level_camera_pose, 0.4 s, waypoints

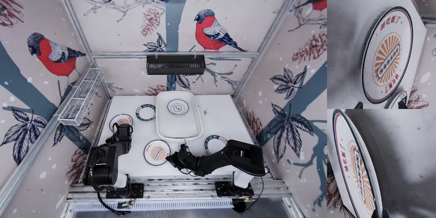R 31 842 302, -71 59 39, 51 81 -29, 4. L -274 806 476, -35 59 73, -25 -81 53, 34. Camera 868, 0 76 65, 100 0 0
R508711326429559539551581471004 L431701369465559573475419553034

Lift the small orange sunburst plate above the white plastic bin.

R504694314429559539551581471000 L432702369465559573475419553034
